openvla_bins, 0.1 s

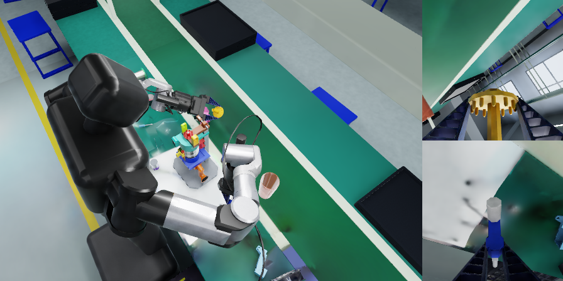R 78 255 1119, -7 70 71, 90 36 -26, 19. L 32 -136 1321, 87 20 45, 21 -98 2, 56. Camera 1228, 0 -53 -84

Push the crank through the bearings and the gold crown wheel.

125 124 126 128 134 140 8 128 122 123 135 138 131 101
